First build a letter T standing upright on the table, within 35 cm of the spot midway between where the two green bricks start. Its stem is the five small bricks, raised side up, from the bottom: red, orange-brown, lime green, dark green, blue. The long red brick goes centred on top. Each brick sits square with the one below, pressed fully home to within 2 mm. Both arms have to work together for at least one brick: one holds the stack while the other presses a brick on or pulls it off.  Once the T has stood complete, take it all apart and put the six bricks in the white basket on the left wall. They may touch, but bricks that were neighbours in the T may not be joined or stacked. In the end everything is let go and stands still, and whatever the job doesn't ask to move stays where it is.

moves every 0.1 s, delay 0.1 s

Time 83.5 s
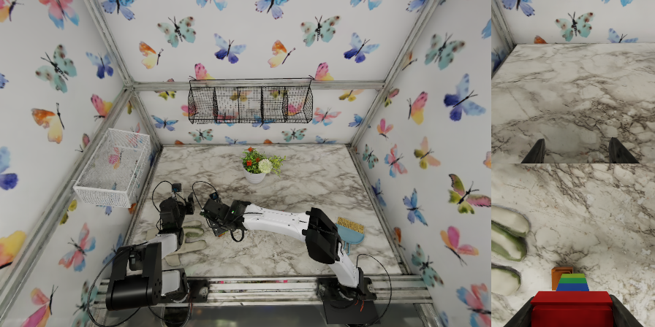C551 R474703335474590536585504552063 L433698365498536593600500502052

R503486498
R500487501501500503490
R497487504502500504490
R495489504502500504490
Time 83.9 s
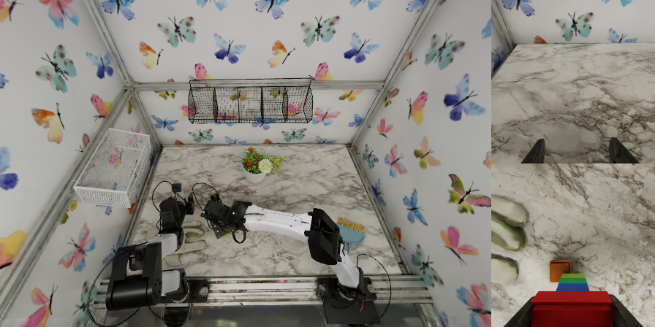C551 R476702333476591534585503553063 L433698365498536593600500502052

R495493504502500503490
R495496504
R496497504
R496497504
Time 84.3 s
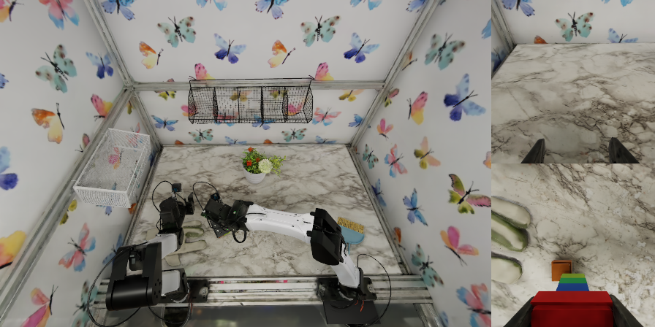C551 R476700333475590535585504553063 L433698365498536593600500502052

R497497504
R498498503
R498498502
R499499501
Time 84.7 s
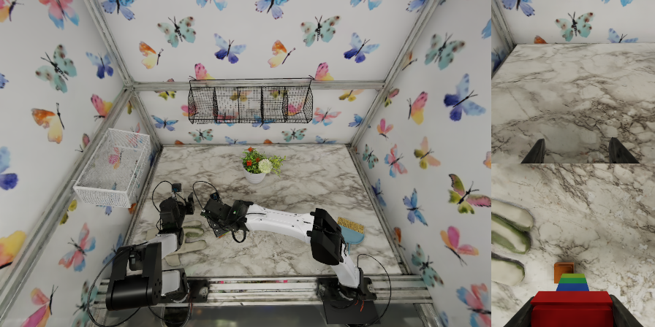C551 R475700334473590535585505553063 L433698365498536593600500502052

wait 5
R495498501
R490498502500500499490
R488503501
R491518499498500495490
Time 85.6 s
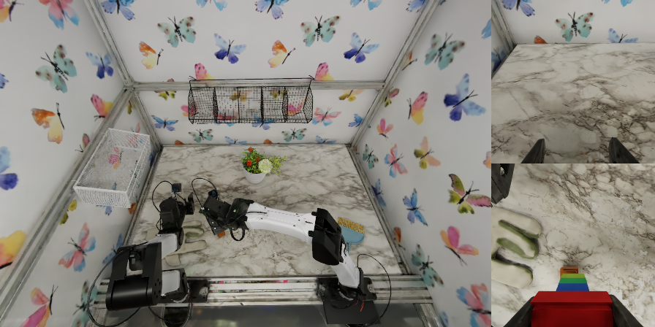C551 R471692336467586538584509553063 L433698365498536593600500502052

R500534495496500491490
R504539492496500490490
R505532491496500491490
R504526492497500493490
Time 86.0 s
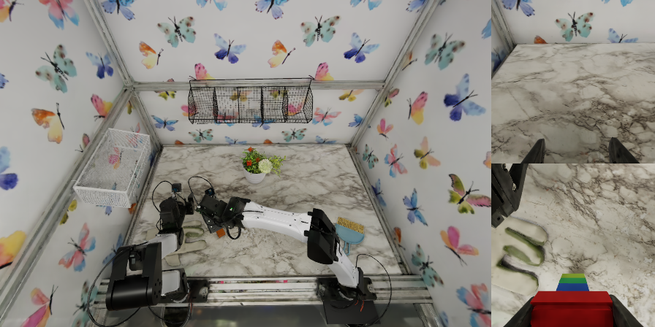C551 R470695336469587537585507553063 L433698365498536593600500502052

R505525493497500493490
R505525494497500493490
R505524494497500494490
R505524494497500494490
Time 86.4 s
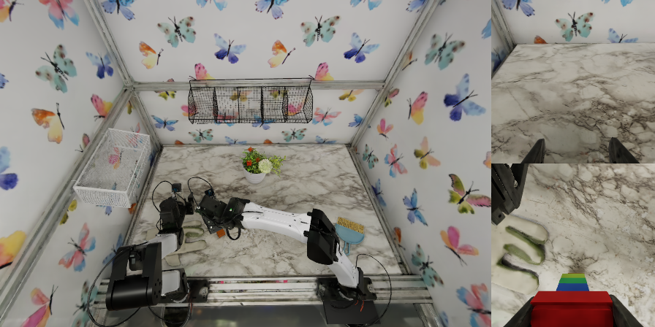C551 R470696336469588537584507553063 L433698365498536593600500502052

R505522495497500494490
R505518495498500495490
R505512497498500496490
R503505498
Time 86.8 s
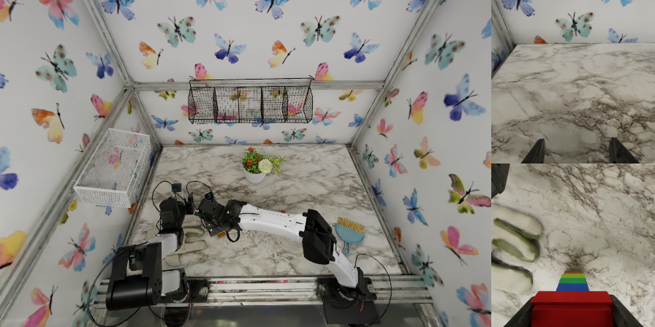C551 R471702334474590535585503553063 L433698365498536593600500502052

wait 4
R499499499
R498499499
R498499499
R498499499
R498498499
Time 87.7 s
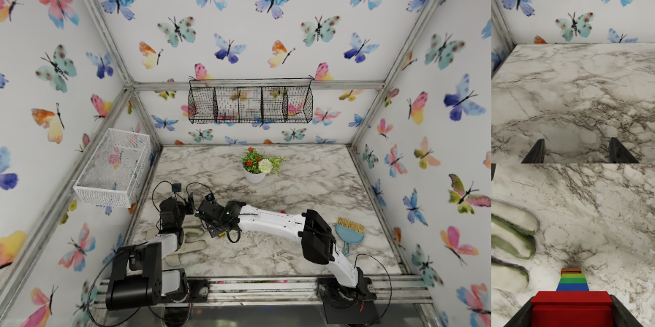C551 R471702334475590535585503553063 L433698365498536593600500502052

R498498499
R498497499
R498498500
R498497500
R499498500
R499498500
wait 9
R499503501
R500506502500500500490
R499509502
R498512502
R498516502499500498490
R499521502499500497490
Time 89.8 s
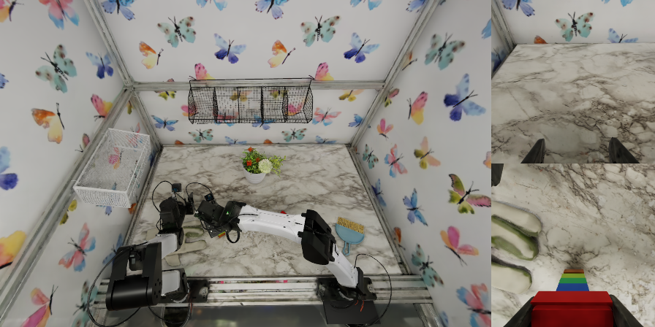C551 R470702334474590535585504553063 L433698365498536593600500502052

R500521501499500497490
R501521501499500497490
R501518501499500497490
R502514501
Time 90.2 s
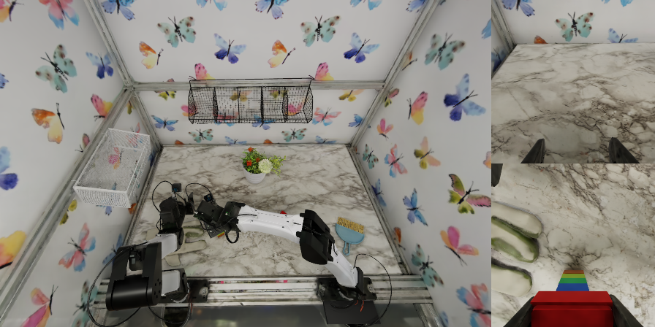C551 R469703334474590535585504553063 L433698365498536593600500502052

R502514501
R502514500
R503514500499500497490
R504514500499500497490
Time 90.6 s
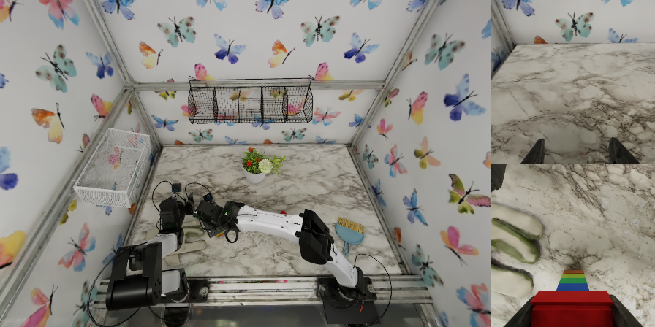C551 R469703334473590535585504553063 L433698365498536593600500502052

R504514500499500497490
R504514500499500497490
R504514500499500497490
R504514500499500497490
R504513500499500497490
R505513500499500497490
R505510500499500497490
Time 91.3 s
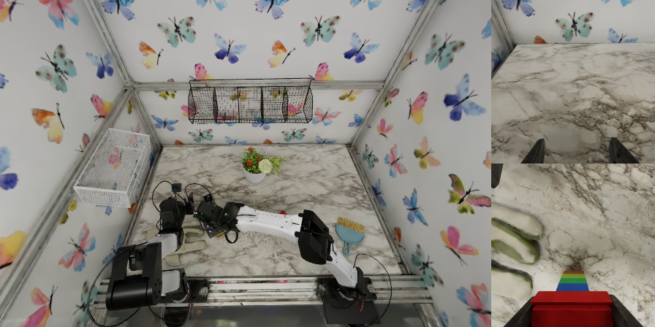C551 R469704335473589536585504553063 L433698365498536593600500502052

R505509499499500497490
R505509499499500497490
R505509499499500497490
R505509499499500497490
R505509499499500497490
R505509499498500497490
R505509499498500497490
R505509499498500497490
R505509498498500497490
R501493501499500498490
R498477504500500500490
R513463505500498500490
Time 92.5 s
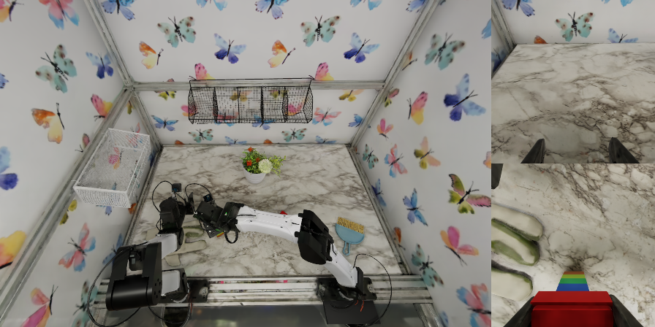C551 R468704335474590536585504553063 L433698365498536593600500502052

R528450506501496501490
R555442509502493502490
R576434513503491503490
R583432516504489507490
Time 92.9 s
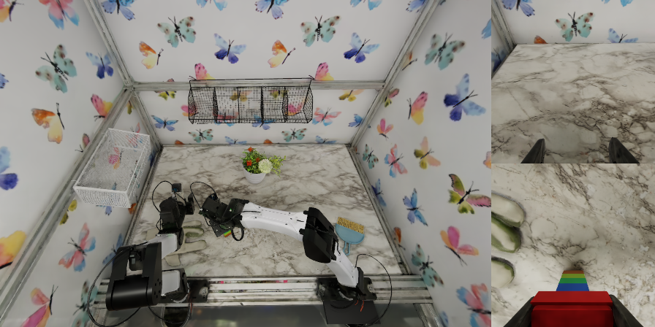C551 R480703335480593531583499556063 L433698365498536593600500502052

R577434518507487511490
R571448516508485512490
R567461514508484511490
R562471514508483511490
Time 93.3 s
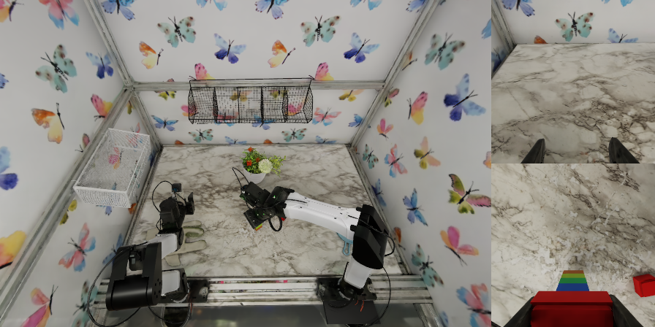C551 R511695340479594527579500561063 L433698365498536593600500502052

R558475515509483511490
R549477514509484511490
R541478513510485510490
R524478512511486510490
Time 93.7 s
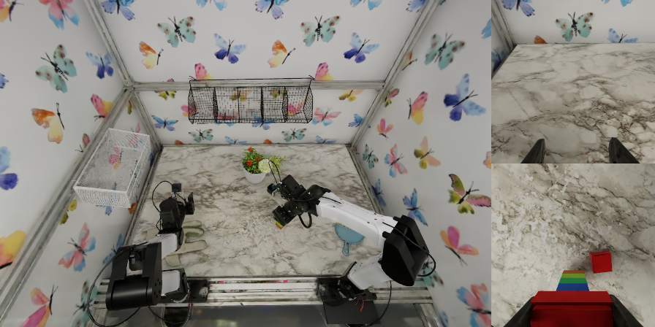C551 R536698343475594523574502568063 L433698365498536593600500502052

R513478511511489509490
R502476510511491509490
R497475509511493509490
R494472509511495509490
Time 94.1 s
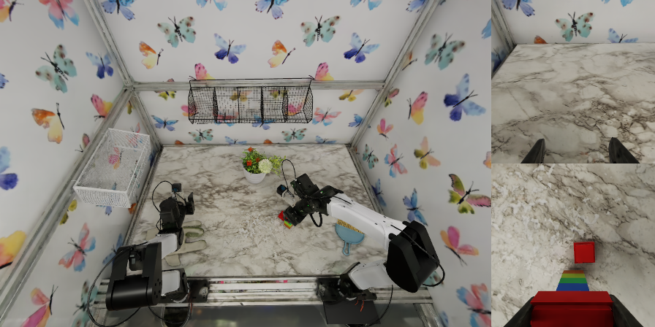C551 R544701344472594521569504573063 L433698365498536593600500502052

R494470509511497508490
R492468509510498508490
R493469509510498508490
R493469509510498508490
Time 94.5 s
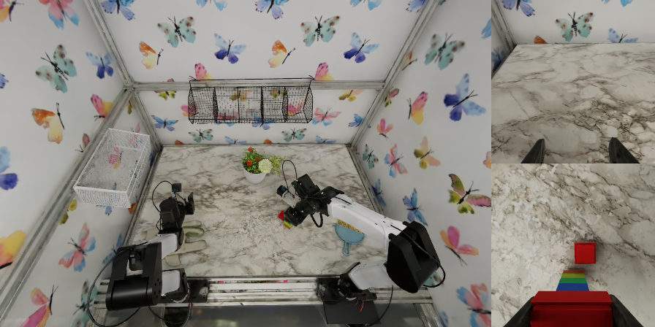C551 R544701344471593521567504574063 L433698365498536593600500502052

R493469509510498507490
R494472508509499507490
R495478507507499505490
R496485506504500503490
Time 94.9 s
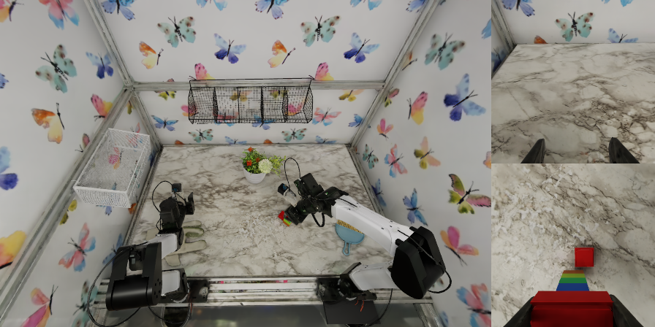C551 R543697345466591526566503575063 L433698365498536593600500502052

R497492505
R499497502
hold
hold
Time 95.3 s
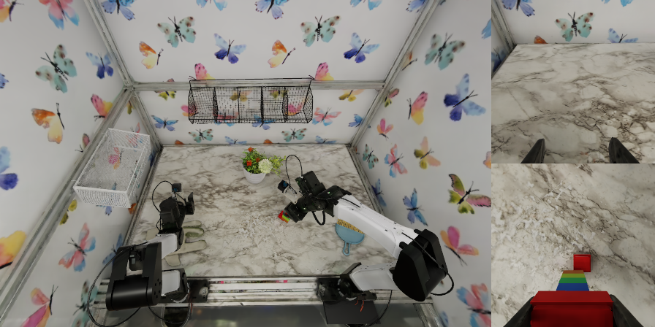C551 R542693346464589528565502576063 L433698365498536593600500502052

hold
R499503505
R497504510
R495507517499500498490
R493511521
R495512516
R499511510
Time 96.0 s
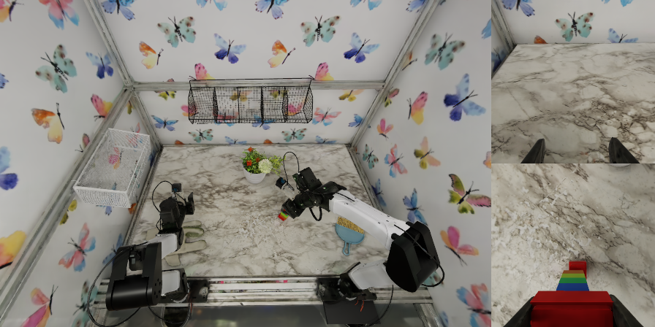C551 R540695351465590528566502575063 L433698365498536593600500502052

R500507505
R500506503
R500507501
R500507500
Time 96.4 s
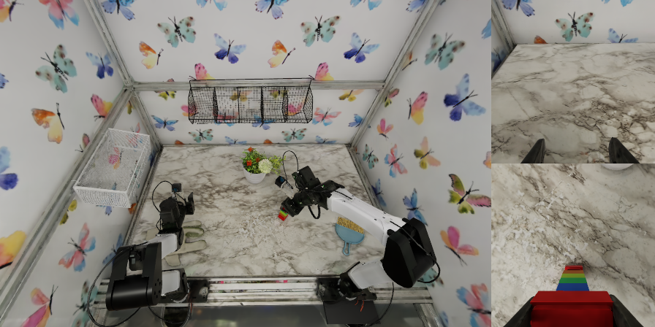C551 R540695353465589529566501575063 L433698365498536593600500502052

R500507500
R500507500
R500507500
R501505499
R501502499
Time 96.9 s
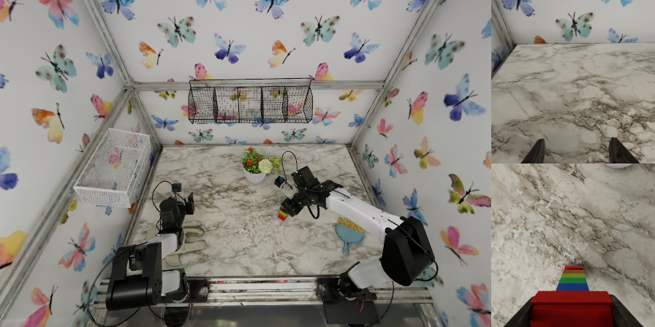C551 R540696353466590528565501576063 L433698365498536593600500502052

R501502499
R501502499
R501502499
R501502498
R500502498
R500502498
R500502498
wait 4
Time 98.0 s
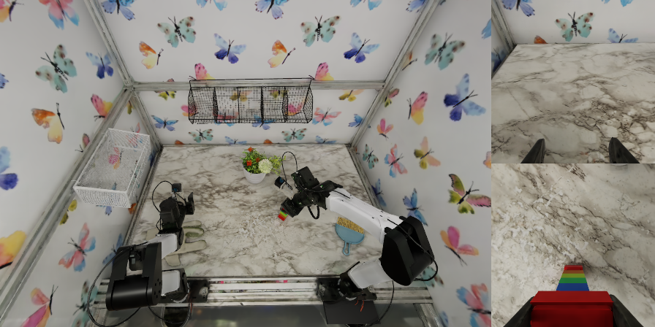C551 R540697353466590528565502576063 L433698365498536593600500502052

R500503500499500499490
R499507500498499499490
R499509501
R498510502498500499490
R499512501497500498490
R499516500496500497490
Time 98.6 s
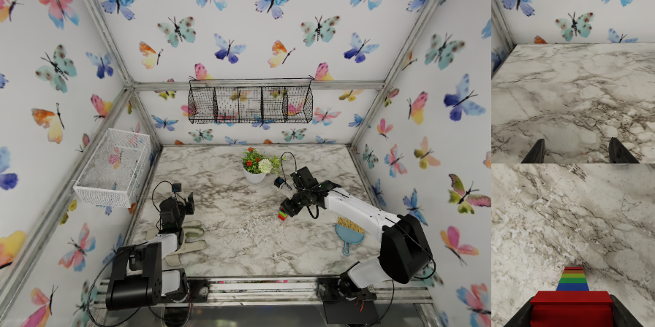C551 R540698353466590527565502576063 L433698365498536593600500502052

R501518499495500496490
R502518499495500496490
R504509498497500497490
R504503497499500498490
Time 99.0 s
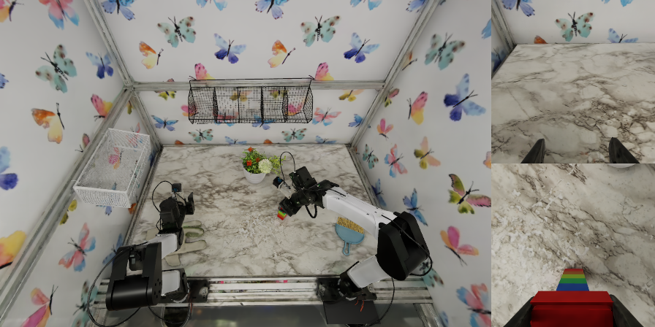C551 R539699354465590527565502576063 L433698365498536593600500502052

R504503496
R504503496
R504503496498500498490
R504503496
R504503496
R504503496
R504503496
R504503496
R503503496
R503503496
R503503497
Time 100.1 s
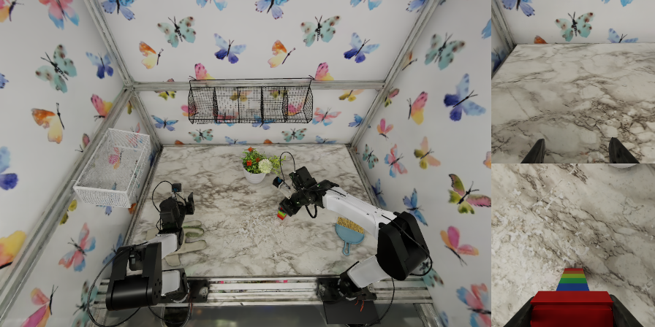C551 R539699354465590527564502576063 L433698365498536593600500502052

R503503497
R502503497
R501502498
R502502498
R502502498
R501502498
R501502498
R501502498
R501502498
R501502498
R501502498
R501502498
R500496498
R500489499
R489476500
R477462505
R451453514504500503490
R429448523508499506490
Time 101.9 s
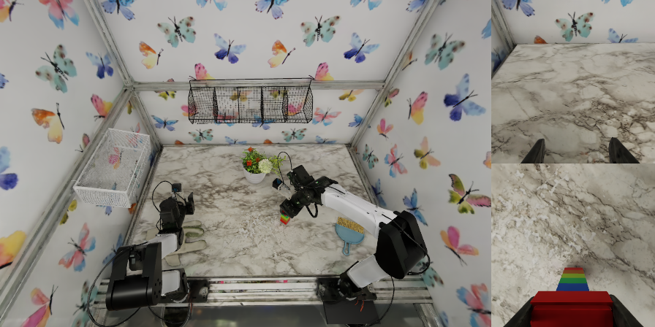C551 R538697350471594519564504576063 L433698365498536593600500502052

R415457526509500507490
R411467526508501507490
R413480526507502507490
R414487526507502508490
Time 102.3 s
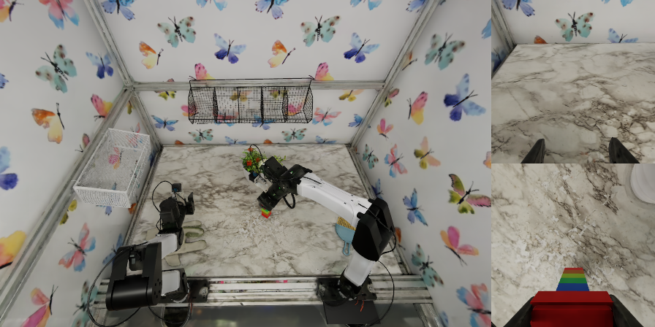C551 R515689353472594518561503580063 L433698365498536593600500502052

R419494525508502509490
R420499524508502510490
R430502522508502510490
R438503521508502511490
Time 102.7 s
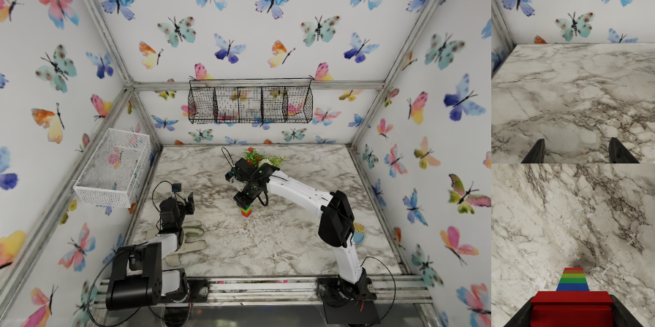C551 R493695357473595517560503580063 L433698365498536593600500502052

R455501518508502511490
R466498517508501511490
R473498516508501511490
R474499516507501511490
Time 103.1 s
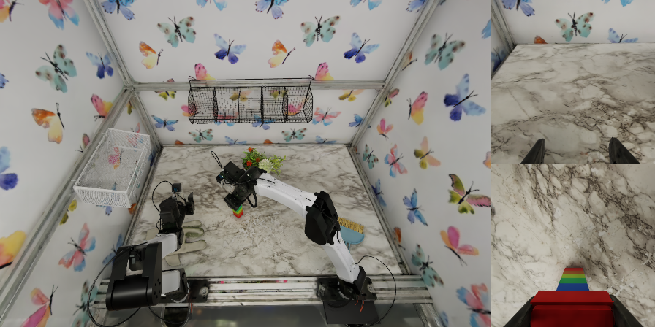C551 R486699358473594518560502580063 L433698365498536593600500502052

R476503514506501509490
R480506511505500507490
R482510510504500505490
R484514509503500504490
